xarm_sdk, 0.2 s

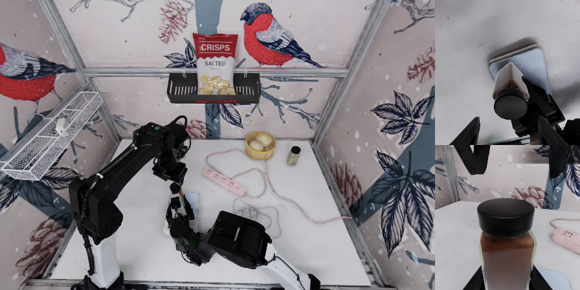R 315 135 76, 97 26 -3, 26 -97 3, 44. L 336 144 177, 2 -1 -100, -34 -94 0, 60. Camera -88 -37 802, 70 2 -71, 2 -100 -1
right.set_servo_cartesian([314.7, 135.3, 76.5, 133.8, -87.6, 61.3])
right.set_gripper_position(394)
left.set_servo_cartesian([336.4, 144.1, 176.9, -180.0, -1.1, -20.0])
left.set_gripper_position(543)

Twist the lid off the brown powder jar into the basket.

right.set_servo_cartesian([314.7, 135.3, 76.3, 133.6, -87.5, 61.5])
right.set_gripper_position(0)
left.set_servo_cartesian([329.7, 143.5, 150.3, -180.3, 0.9, -20.0])
left.set_gripper_position(538)
